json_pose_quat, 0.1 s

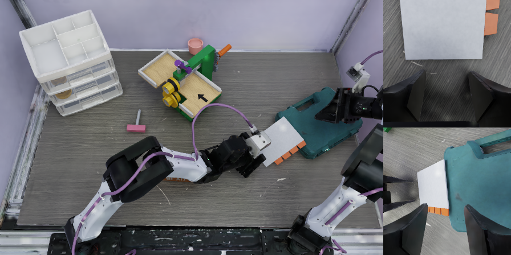R 350 -406 160, 53 60 -60, 35 -80 -49, 47. L 273 -204 19, 44 -76 -48, -87 -50 0, 56. Camera -153 4 980, 49 -1 -87, -1 -100 0
{"right": {"position": [0.350, -0.406, 0.160], "rotation": [0.307, -0.891, -0.084, -0.325], "gripper": 0.047}, "left": {"position": [0.273, -0.204, 0.019], "rotation": [0.256, 0.743, -0.432, 0.443], "gripper": 0.056}}

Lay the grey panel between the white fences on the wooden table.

{"right": {"gripper": 0.048}, "left": {"position": [0.273, -0.206, 0.013], "rotation": [0.252, 0.745, -0.434, 0.440]}}
